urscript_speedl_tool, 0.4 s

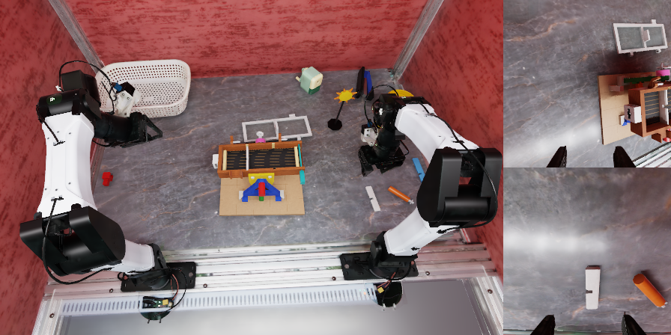R 342 742 400, 6 99 -12, 99 -4 14, 48. L -270 589 429, 44 81 39, 89 -44 -8, 35. Camera 831, -2 87 49, 100 2 0

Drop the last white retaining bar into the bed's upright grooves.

speedl(in_tool([-0.012, 0.013, 0.071, 0.02, -0.06, 0.04]), a=5) # right
rq_move(115) # right
speedl(in_tool([0.000, 0.000, 0.000, 0.00, 0.00, 0.00]), a=5) # left
rq_move(151) # left
